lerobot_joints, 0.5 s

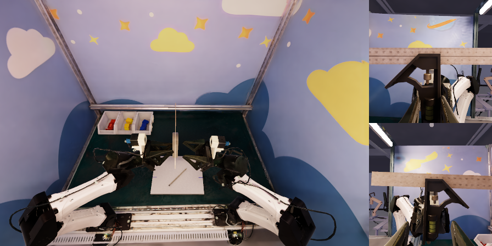R joints 37 55 31 68 -44 33, 140 -59 414, 3 87 49, 100 -3 -1, 52. L joints -46 64 38 62 37 -27, 146 2 419, 2 -89 45, -100 0 5, 28. Camera -156 -26 891, 67 -5 -74, -4 -100 3
{"right_j1.pos": 36.6, "right_j2.pos": 55.3, "right_j3.pos": 30.8, "right_j4.pos": 68.1, "right_j5.pos": -43.7, "right_j6.pos": 32.9, "right_grip.pos": 54, "left_j1.pos": -46.1, "left_j2.pos": 63.9, "left_j3.pos": 38.4, "left_j4.pos": 61.7, "left_j5.pos": 36.7, "left_j6.pos": -26.7, "left_grip.pos": 29}

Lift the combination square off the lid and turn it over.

{"right_j1.pos": 36.7, "right_j2.pos": 55.6, "right_j3.pos": 31.0, "right_j4.pos": 68.3, "right_j5.pos": -43.7, "right_j6.pos": 32.9, "right_grip.pos": 54, "left_j1.pos": -46.1, "left_j2.pos": 63.8, "left_j3.pos": 38.3, "left_j4.pos": 63.9, "left_j5.pos": 36.6, "left_j6.pos": -26.7, "left_grip.pos": 0}
